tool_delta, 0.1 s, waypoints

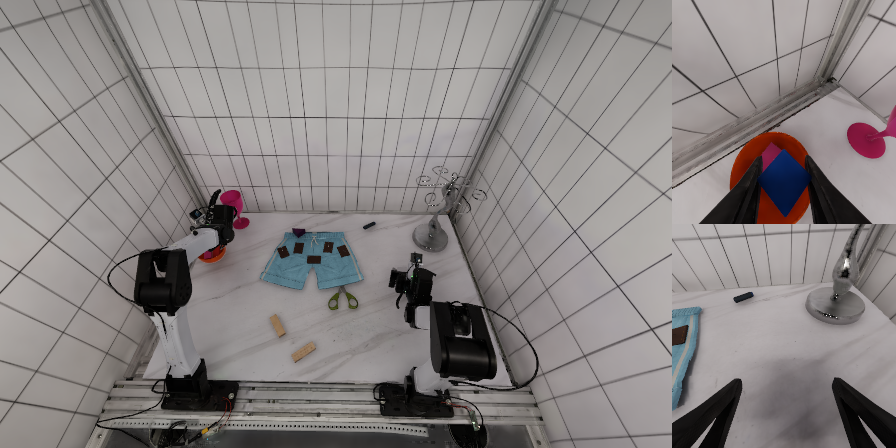R 253 813 502, 7 45 89, 100 3 -9, 93. L -497 772 633, -67 60 43, 54 0 84, 41. Camera 880, 0 74 67, 100 1 0

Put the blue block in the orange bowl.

R500500500 L503496499501501500459
